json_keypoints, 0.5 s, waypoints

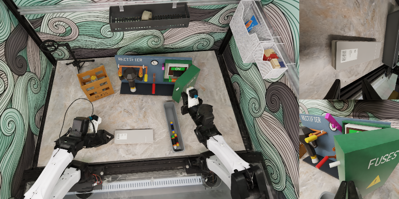R 319 -218 196, 94 30 -17, 30 -95 1, 2. L 156 167 97, 23 -60 -76, 2 -78 62, 35. Camera -103 -26 992, 46 -2 -89, -7 -100 -1
{"right": {"points": [206.2, -253.9, 216.2, 315.6, -207.6, 195.5, 322.3, -228.9, 195.7]}, "left": {"points": [128.4, 239.4, 188.2, 156.9, 145.9, 113.5, 155.6, 188.6, 79.5]}}

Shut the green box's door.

{"right": {"points": [241.1, -195.1, 213.8, 357.4, -171.4, 193.0, 359.8, -193.4, 192.8]}, "left": {"points": [128.4, 239.5, 188.1, 157.0, 146.1, 113.3, 155.7, 188.4, 79.6]}}
